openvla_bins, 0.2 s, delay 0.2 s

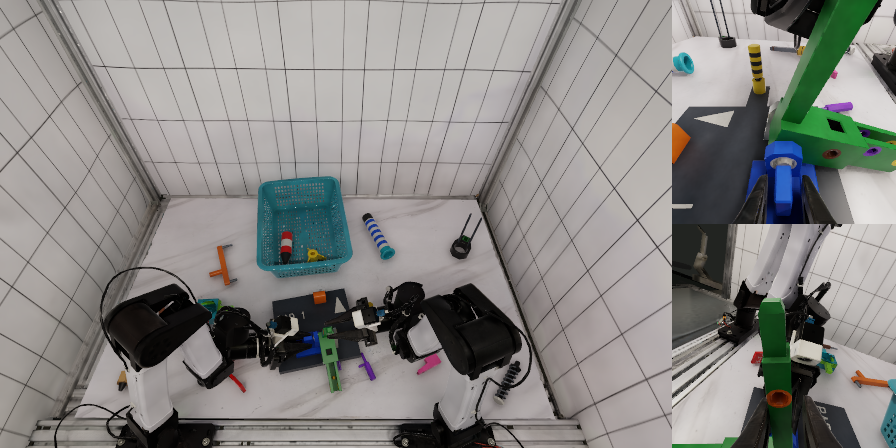R -9 235 770, -98 16 -13, -20 -90 38, 23. L -74 289 852, 94 4 33, 20 74 -64, 22. Camera 886, 0 -65 -76

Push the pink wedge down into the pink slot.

137 107 129 116 139 138 79 121 128 125 128 129 129 60
